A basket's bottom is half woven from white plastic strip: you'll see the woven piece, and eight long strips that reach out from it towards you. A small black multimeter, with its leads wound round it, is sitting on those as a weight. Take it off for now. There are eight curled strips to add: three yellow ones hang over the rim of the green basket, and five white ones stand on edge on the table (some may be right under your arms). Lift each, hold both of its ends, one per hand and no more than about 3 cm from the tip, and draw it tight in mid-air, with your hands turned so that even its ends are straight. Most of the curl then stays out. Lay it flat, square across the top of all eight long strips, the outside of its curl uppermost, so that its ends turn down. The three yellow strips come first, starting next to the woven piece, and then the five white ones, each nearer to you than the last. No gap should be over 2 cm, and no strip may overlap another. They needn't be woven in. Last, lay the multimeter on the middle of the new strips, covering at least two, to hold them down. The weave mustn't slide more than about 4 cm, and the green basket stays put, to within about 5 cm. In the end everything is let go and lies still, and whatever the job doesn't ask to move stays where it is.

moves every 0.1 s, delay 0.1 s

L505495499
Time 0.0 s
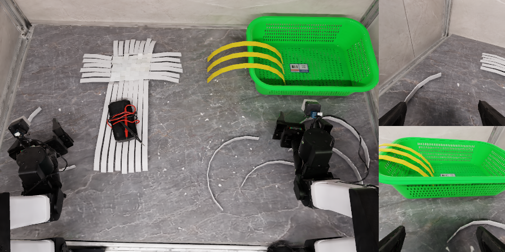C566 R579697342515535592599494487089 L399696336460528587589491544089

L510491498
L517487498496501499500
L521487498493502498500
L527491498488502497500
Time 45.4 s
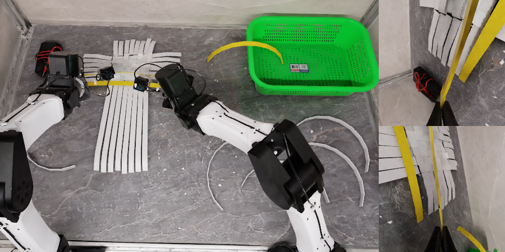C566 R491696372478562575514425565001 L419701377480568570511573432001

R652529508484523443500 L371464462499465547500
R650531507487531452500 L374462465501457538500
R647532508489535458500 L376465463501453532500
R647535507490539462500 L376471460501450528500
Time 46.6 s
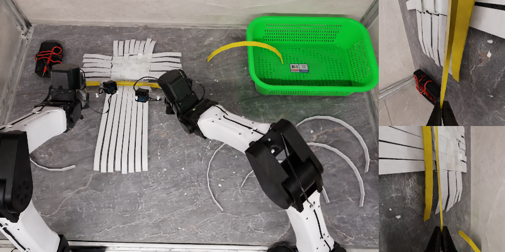C566 R491702370476560576514424564001 L418706375479566572509575434001

R503520497500508507500 L496517496502491494500
R502513499500506505500 L497512498502493496500
R502510500500504504500 L497508499502495497500
R504506501499504502514 L497503500501496499514
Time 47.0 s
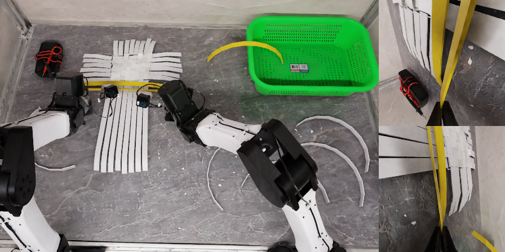C566 R491707369476559577520425564001 L418712373479568571516574434001

R505505501499503501508 L497500500501497500508
R512499503499503502511 L491499501501498500511
R519496504500502502500 L487500502
R523492499500501503508 L483494498501499500508
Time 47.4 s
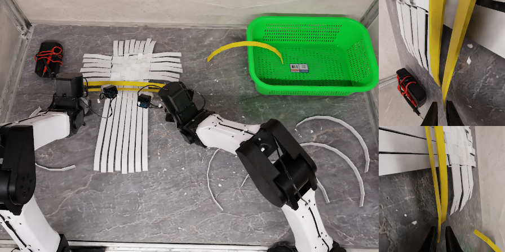C566 R493710368478560577520426564014 L416712373478567571517574435014

R522484497501501503500 L483488494502500500505
R517462488502500505500 L506479488501502498500
R514451480501499506500 L526466486502503497500
R525434473505502514500 L552453492510500489500
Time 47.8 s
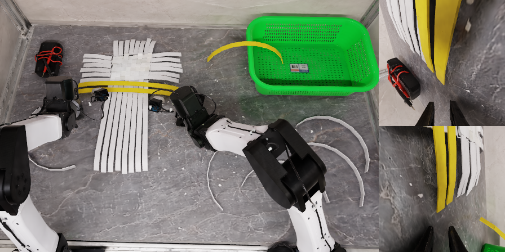C566 R501710365481562576521427564017 L411713370476569569519573434018

R537425470508506521500 L571452496516497482500
R550431466508509524511 L580465499516494478510
R555436470509510525511 L579474503515491477510
R559443472509510525506 L576477507515489478506
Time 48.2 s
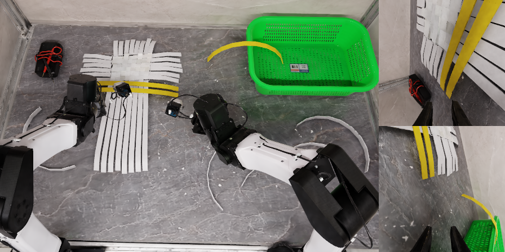C566 R517691351478553582537427558028 L438702369489562577529576442028

R561448472508510525500 L575477511515488478500
R563452474509510526500 L576479515515487478500
R565455476509509527500 L575481515515487478500
R558465484510510529500 L575482516515487478500
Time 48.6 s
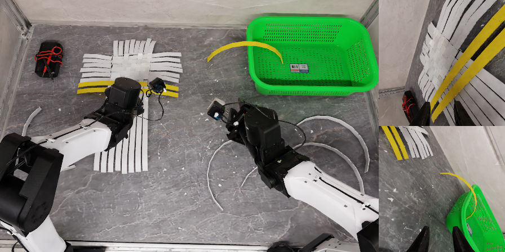C566 R542679342481542589559433545028 L465699371496555583546575453028

R550472492510509531500 L574484516515487479500
R526482500508506526500 L572487517515488479500
R508487504507502522500 L571490517514488479500
R495484505507499515500 L568494519514488478500
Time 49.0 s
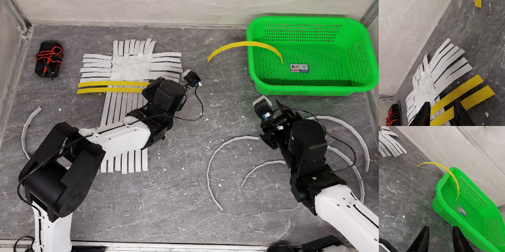C566 R557677340485532593578446532028 L490700375499546589561571464028

R494486504506498511500 L568495521514488478500
R495489502504498507500 L566498525516487475500
R497491500503498505500 L564501528517487474500
R497493500502498504500 L548503533518487473500
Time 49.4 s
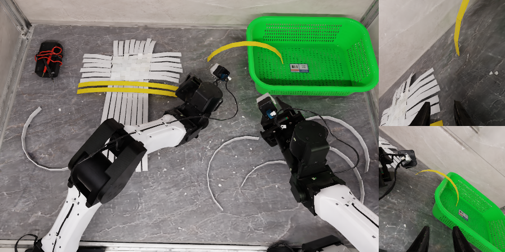C566 R556675341482528594581449530028 L512704383500535594577560478028

R498494500501498504500 L531503535517488474500
R498494500501499503500 L513497530513490481500
R499495500 L504490526509493487500
R499495500 L498484518506495492500
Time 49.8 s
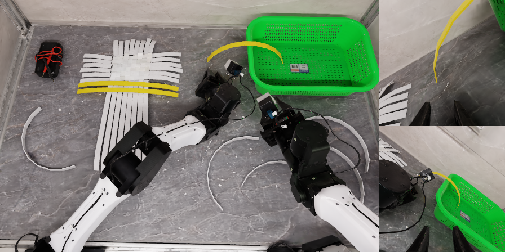C566 R555675341480527594582452531028 L521708392498524597588547490028

R499495500 L497488511504496495500
R500495500 L499492504502497497500
R500496500 L503494501502498497500
R500497500 L504494500502498498500
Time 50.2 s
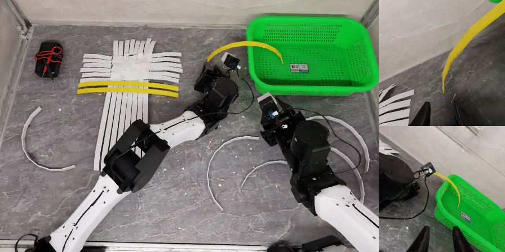C566 R555674341480527594582452531028 L520706395497522597589545493028

R500499501 L504495500502498498500
L502496500
L501498500
hold
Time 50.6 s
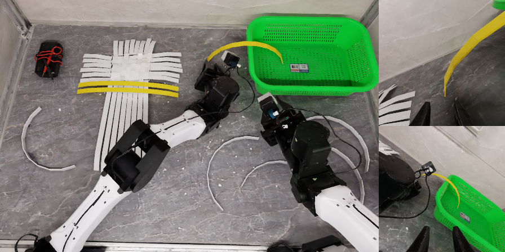C566 R555674341480526594582452531028 L520705396495520598590543496028

hold
hold
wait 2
L500503507499501499500
L498504516
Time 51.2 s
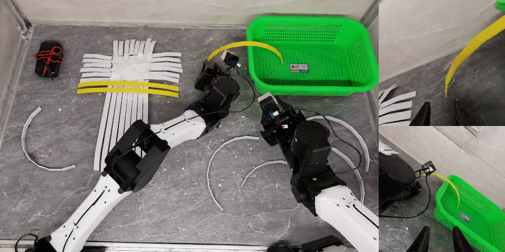C566 R555674341480526594582452531028 L520705396494520598590543496028

L499506522499500498500
L500509524498501498500
L497510521
L496510515497501500500
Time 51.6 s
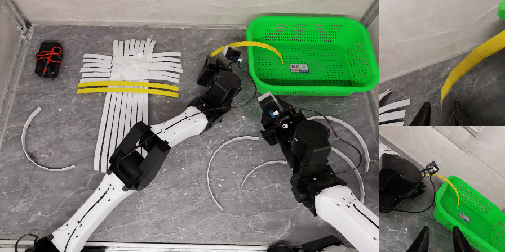C566 R555673341480526594582452531028 L521705402495519598592539498028

L497508508497502500492
L500505503498502500492
L500503502498502500486
L500502502499502500491
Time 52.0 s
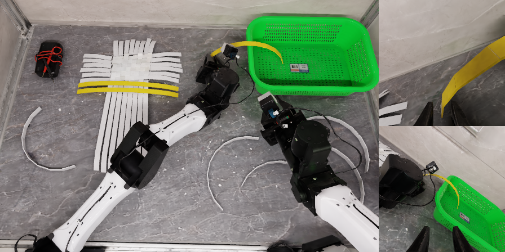C566 R555674341480526594582452531028 L520707404495520598592540497017

L500502502499502500495
L499501502
L499501502
L498501502
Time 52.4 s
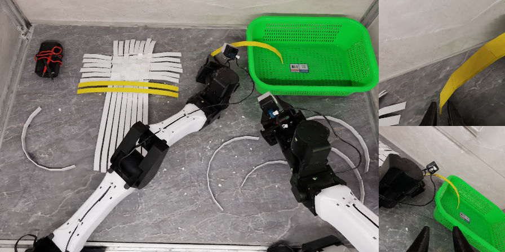C566 R555674341480526594582452531028 L521707404496521598592539495012

L498501501500500501488
L498501501500500501488
L500500500
hold
